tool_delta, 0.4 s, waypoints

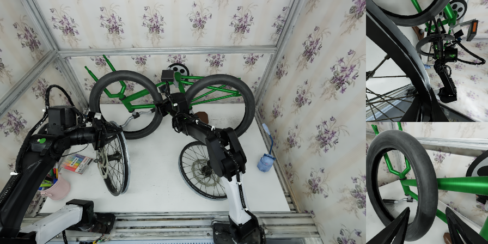R -114 591 686, -59 15 79, 79 -12 61, 69. L -242 524 424, 76 43 49, 37 -90 22, 15. Camera 840, 0 74 67, 100 0 0

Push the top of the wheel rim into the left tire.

R494504502499499500499 L501502499499501502485
